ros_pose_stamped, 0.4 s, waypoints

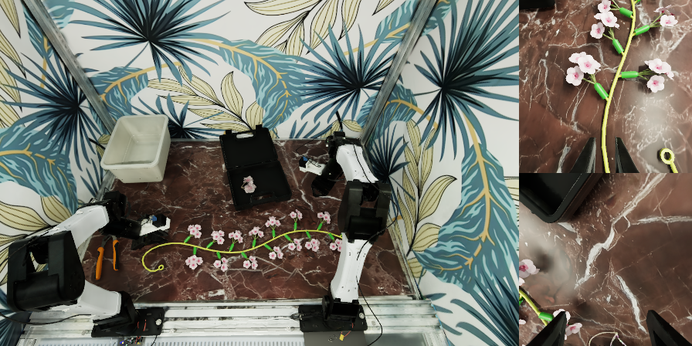R 420 -321 87, 5 15 -99, 82 -58 -4, 74. L 240 236 66, 6 -66 -75, -99 -11 1, 19. Camera -99 -74 880, 60 -2 -80, -2 -100 1
right_pose: {position: {x: 0.4202, y: -0.3213, z: 0.0871}, orientation: {x: -0.886, y: -0.457, z: -0.059, w: 0.055}}
right_gripper: {position: 0.0735}
left_pose: {position: {x: 0.2405, y: 0.2356, z: 0.0662}, orientation: {x: 0.695, y: -0.624, z: 0.263, w: 0.241}}
left_gripper: {position: 0.0190}

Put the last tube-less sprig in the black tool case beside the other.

right_pose: {position: {x: 0.3844, y: -0.4032, z: 0.0964}, orientation: {x: -0.803, y: -0.594, z: -0.036, w: 0.035}}
right_gripper: {position: 0.0778}
left_pose: {position: {x: 0.2402, y: 0.2355, z: 0.0664}, orientation: {x: 0.695, y: -0.624, z: 0.263, w: 0.241}}
left_gripper: {position: 0.0203}
